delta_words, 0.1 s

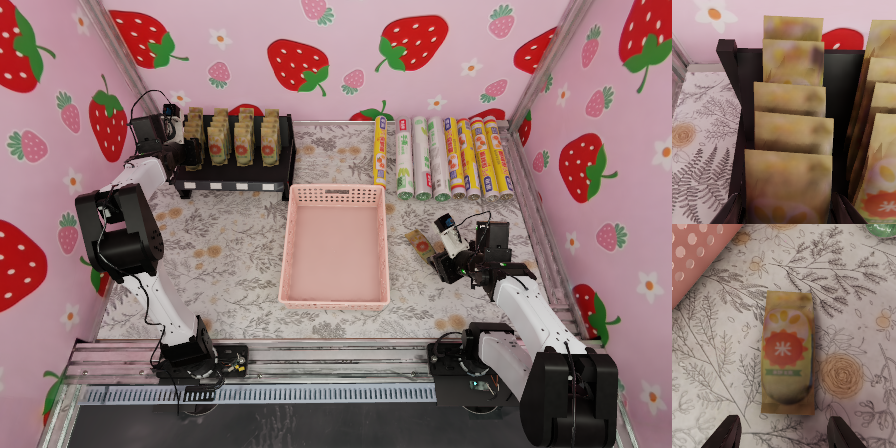R 250 831 404, -33 76 56, 87 1 50, 53. L -407 749 696, 1 60 80, 100 1 -2, 52. Camera 889, -1 86 51, 100 1 0

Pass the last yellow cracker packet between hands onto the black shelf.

R left 1 down 14 away 5 cw 1 tipright 1 open 1 L right 0 open 1
